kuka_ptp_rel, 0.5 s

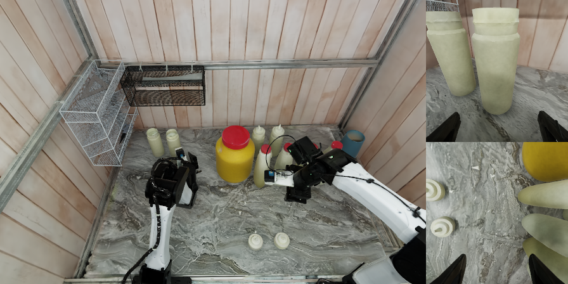R joints 32 88 81 -64 -4 -53, 280 -120 188, 22 24 -95, 97 -11 20, 73. L joints -10 133 51 75 -34 -4, 513 303 52, 91 39 -11, 39 -92 0, 90. Camera -139 101 911, 66 4 -75, 3 -100 -3

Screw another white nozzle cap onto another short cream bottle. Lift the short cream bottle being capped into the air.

R: PTP_REL {A1 13.16, A2 0.96, A3 -17.89, A4 6.09, A5 1.95, A6 -6.56}
R: GRIP(73.4)
L: GRIP(90.1)
